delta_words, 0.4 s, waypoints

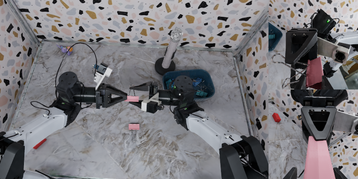R 8 640 303, -99 7 10, 2 -71 71, 49. L -25 613 286, 100 0 -4, -3 -72 -69, 24. Camera 873, 2 89 46, 100 -2 0

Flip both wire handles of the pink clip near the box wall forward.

R down 10 away 10 tipnear 1 ccw 2 tipleft 2 close 4 L right 1 near 2 cw 1 close 7
